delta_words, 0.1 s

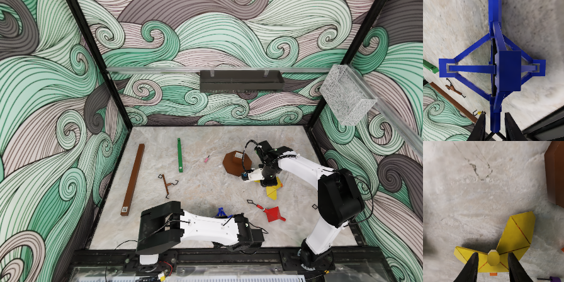R 251 814 448, 1 99 11, -5 -11 99, 34. L 9 800 246, -34 80 50, 12 56 -82, 24. Camera 876, 0 76 65, 100 -1 0

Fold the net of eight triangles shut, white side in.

R right 1 down 7 tipright 1 open 1 L right 0 open 1
